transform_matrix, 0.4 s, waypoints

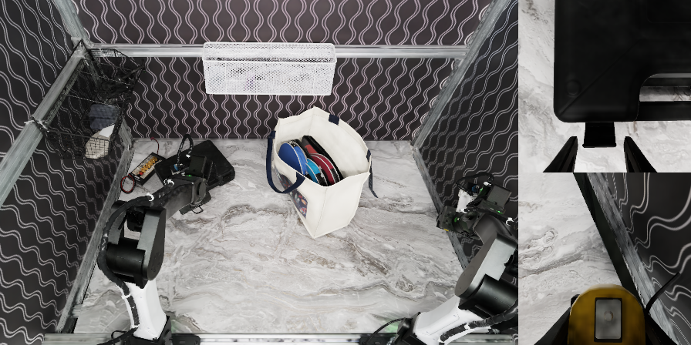R 333 -524 82, 49 -21 -85, -39 -92 0, 57. L 420 280 58, 41 28 -87, 56 -83 -1, 45. Camera -119 61 888, 62 -1 -78, 0 -100 1
right matrix: 0.780 -0.389 0.490 0.333 -0.329 -0.921 -0.209 -0.524 0.533 0.002 -0.846 0.082; gripper: 0.057
left matrix: 0.726 0.555 0.406 0.420 0.481 -0.832 0.277 0.280 0.491 -0.005 -0.871 0.058; gripper: 0.045

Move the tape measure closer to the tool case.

right matrix: 0.770 -0.383 0.511 0.335 -0.323 -0.924 -0.206 -0.523 0.551 -0.006 -0.835 0.090; gripper: 0.040
left matrix: 0.761 0.562 0.325 0.421 0.516 -0.827 0.222 0.282 0.393 -0.002 -0.919 0.050; gripper: 0.046
